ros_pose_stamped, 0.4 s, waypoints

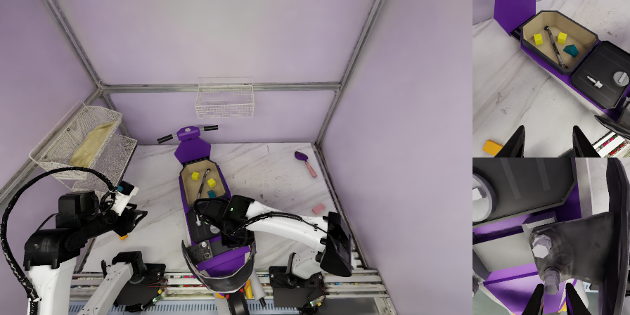R 79 -80 152, 0 0 -100, 13 -99 0, 22. L 136 246 273, 64 -35 -69, -48 -88 -1, 41. Camera -142 -89 869, 65 2 -76, 2 -100 -1
right_pose: {position: {x: 0.0790, y: -0.0805, z: 0.1525}, orientation: {x: 0.998, y: 0.063, z: 0.001, w: 0.000}}
right_gripper: {position: 0.0220}
left_pose: {position: {x: 0.1365, y: 0.2464, z: 0.2734}, orientation: {x: 0.889, y: -0.230, z: 0.385, w: 0.096}}
left_gripper: {position: 0.0415}

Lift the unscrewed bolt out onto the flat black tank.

right_pose: {position: {x: 0.0796, y: -0.0797, z: 0.1505}, orientation: {x: 0.994, y: -0.112, z: 0.001, w: 0.000}}
right_gripper: {position: 0.0000}
left_pose: {position: {x: 0.1364, y: 0.2463, z: 0.2735}, orientation: {x: 0.889, y: -0.230, z: 0.385, w: 0.097}}
